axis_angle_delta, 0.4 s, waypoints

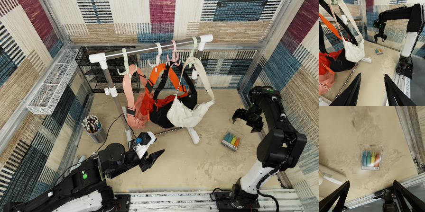R 319 -394 154, 0 0 -100, -59 -81 0, 92. L 140 63 327, 51 -82 -25, -85 -53 0, 51. Camera -110 55 881, 62 0 -78, -2 -100 -1

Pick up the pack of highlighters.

right position: -0.7 0.2 -7.0; rotation: 0.49 -0.53 -0.69 3.7
left gripper: 5.0
